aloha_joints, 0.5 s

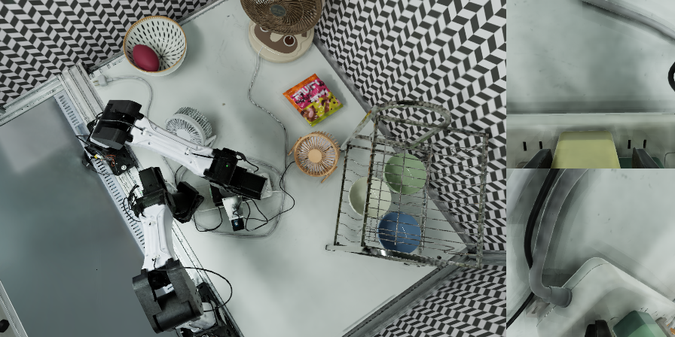R joints 78 106 66 -47 30 -38, 146 3 43, 48 -6 -87, 79 45 41, 0. L joints -53 121 94 -58 11 56, 229 -53 67, -10 -20 -97, -94 34 3, 52. Camera 214 -183 1089, 11 17 -98, 84 -54 0
[-0.928, 2.110, 1.636, -1.004, 0.186, 0.980, 0.56, 1.369, 1.846, 1.149, -0.816, 0.520, -0.660, 0.00]

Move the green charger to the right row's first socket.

[-0.937, 2.060, 1.812, -1.243, 0.127, 0.587, 0.56, 1.366, 1.863, 1.127, -0.818, 0.471, -0.661, 0.00]
